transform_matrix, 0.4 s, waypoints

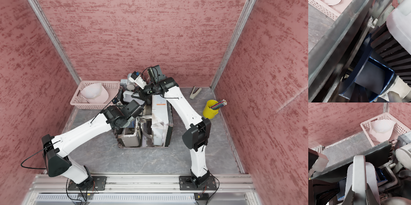R 382 46 314, 14 83 -54, 92 -30 -24, 15. L 302 83 229, 65 10 -76, 46 -84 28, 0. Camera -121 -68 885, 62 0 -79, 0 -100 0
right matrix: 0.364 0.922 0.135 0.382 0.461 -0.304 0.834 0.046 0.810 -0.241 -0.535 0.314; gripper: 0.015
left matrix: 0.609 0.460 0.646 0.302 0.528 -0.843 0.103 0.083 0.592 0.278 -0.757 0.229; gripper: 0.000

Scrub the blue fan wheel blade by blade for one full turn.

right matrix: 0.370 0.921 0.121 0.389 0.475 -0.299 0.828 0.065 0.799 -0.249 -0.548 0.308; gripper: 0.000
left matrix: 0.612 0.468 0.638 0.306 0.529 -0.842 0.110 0.080 0.588 0.270 -0.762 0.221
